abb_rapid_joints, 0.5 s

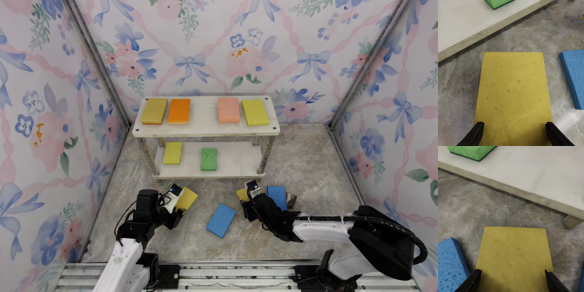R joints 54 85 29 16 23 17, 265 -55 61, 73 33 -60, 43 -90 2, 56. L joints -5 40 20 -28 20 21, 219 224 86, 59 -40 -70, -57 -82 0, 56. Camera -113 69 872, 63 0 -78, 0 -100 0
T_ROB_R: MoveAbsJ [53.9,85.1,28.9,15.7,23.1,16.5], vmax, fine, tool0;
T_ROB_R: g_MoveTo 55.5;
T_ROB_L: MoveAbsJ [-4.8,40.4,20.2,-27.6,20.3,21.3], vmax, fine, tool0;
T_ROB_L: g_MoveTo 55.8;

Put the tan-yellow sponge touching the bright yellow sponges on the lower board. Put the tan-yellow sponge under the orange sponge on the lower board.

T_ROB_R: MoveAbsJ [56.9,93.9,54.0,-12.7,42.1,37.1], vmax, fine, tool0;
T_ROB_R: g_MoveTo 43.2;
T_ROB_L: MoveAbsJ [-22.8,78.4,44.0,-4.7,-19.7,-16.4], vmax, fine, tool0;
T_ROB_L: g_MoveTo 43.7;
